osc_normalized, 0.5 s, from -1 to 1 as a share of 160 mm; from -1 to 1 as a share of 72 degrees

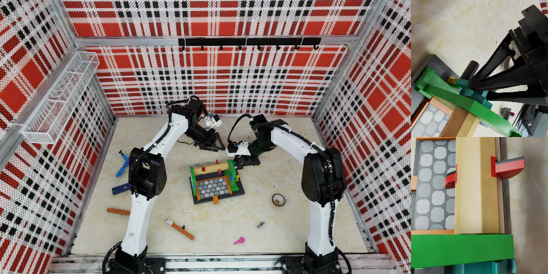R 367 -71 115, -12 62 -77, 98 19 -1, 19. L 401 4 178, -15 -74 -65, -40 -56 73, 38. Camera -121 64 886, 64 -1 -77, -1 -100 0

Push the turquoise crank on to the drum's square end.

[0.002, -0.004, -0.002, -0.002, -0.001, -0.003, 0.27, 0.000, 0.000, 0.000, 0.000, 0.000, 0.000, 0.14]
